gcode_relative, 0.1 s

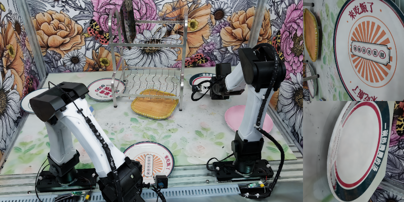R 420 -302 78, 82 -5 -58, 58 -4 82, 31. L -35 63 95, 77 -31 -55, -55 8 -83, 27. Camera -556 42 763, 79 -4 -61, -6 -100 -1

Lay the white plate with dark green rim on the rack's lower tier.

T1 G91 G1 X0.0 Y0.0 Z0.0 A0.0 B0.0 C0.0 S30.0
T2 G91 G1 X-2.7 Y0.9 Z-1.4 A0.5 B-0.1 C-0.1 S28.1
